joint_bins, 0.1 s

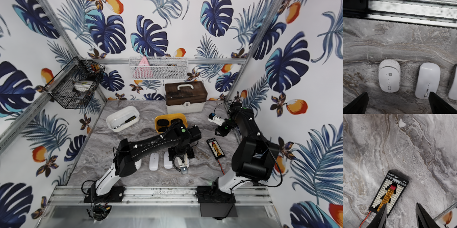R joints -16 97 79 -66 -13 -61, 330 -364 134, 17 18 -97, 71 -70 -1, 40. L joints -66 134 129 -85 10 110, 164 -116 117, -17 -6 -98, -10 99 -5, 87. Camera -56 -62 796, 63 0 -78, 0 -100 0

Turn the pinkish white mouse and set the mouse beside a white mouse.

128 128 128 128 128 128 111 128 128 128 128 128 128 241
